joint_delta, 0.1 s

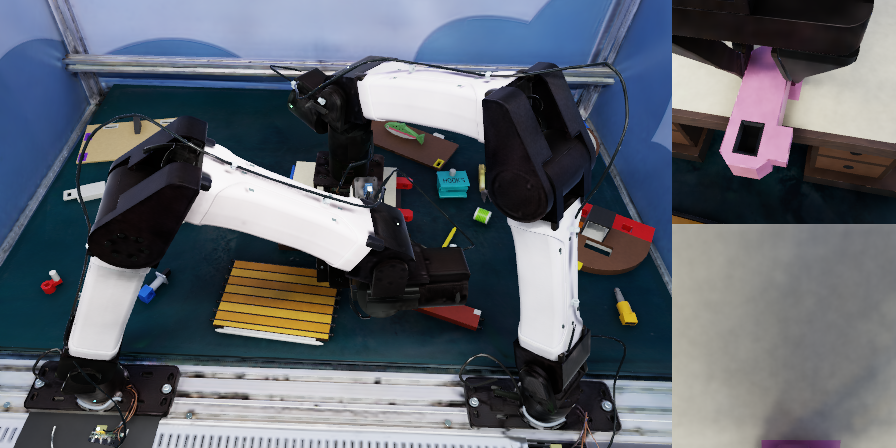R joints 46 112 94 -64 7 49, 288 -33 100, 16 0 -99, -6 -100 0, 22. L joints -81 117 86 -58 -57 -89, 193 -48 105, 82 14 -55, 14 -99 -4, 87. Camera -296 -34 686, 67 3 -74, 4 -100 0

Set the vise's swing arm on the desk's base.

R500500499501499495513 L500500500500500500501
